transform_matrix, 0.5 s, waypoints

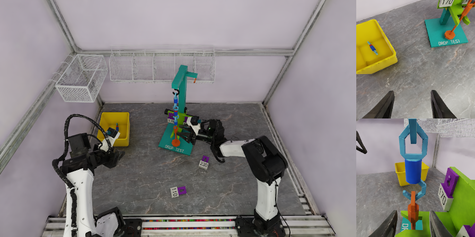R 402 34 165, 30 95 -7, 95 -30 1, 44. L 265 315 204, 64 -31 -70, -45 -89 -2, 53. Camera -102 56 877, 63 -1 -77, -1 -100 1
right matrix: 0.011 0.954 0.299 0.402 0.066 -0.299 0.952 0.034 0.998 0.010 -0.066 0.165; gripper: 0.044
left matrix: 0.625 -0.447 0.640 0.265 -0.325 -0.894 -0.307 0.315 0.710 -0.016 -0.704 0.204; gripper: 0.053

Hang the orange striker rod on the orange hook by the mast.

right matrix: 0.042 0.952 0.302 0.407 0.082 -0.304 0.949 0.051 0.996 -0.015 -0.091 0.154
left matrix: 0.624 -0.447 0.641 0.265 -0.325 -0.894 -0.308 0.314 0.711 -0.016 -0.703 0.204; gripper: 0.052
